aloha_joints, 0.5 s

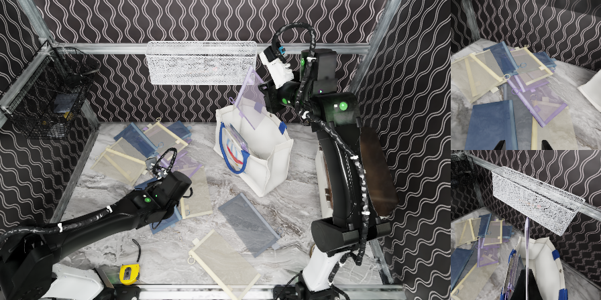R joints 13 101 137 -60 -20 -16, 421 -155 470, 77 51 -39, 59 -80 11, 2. L joints -46 81 51 -22 -46 -51, 325 145 159, 81 20 -55, 31 -94 13, 40. Camera -129 -55 885, 63 0 -78, 0 -100 0
[-0.802, 1.413, 0.896, -0.384, -0.797, -0.896, 0.42, 0.219, 1.759, 2.388, -1.053, -0.343, -0.276, 0.02]

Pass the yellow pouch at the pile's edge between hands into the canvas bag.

[-0.509, 1.579, 1.059, -0.619, -0.654, -1.113, 0.42, 0.187, 1.784, 2.394, -0.985, -0.354, -0.298, 0.00]
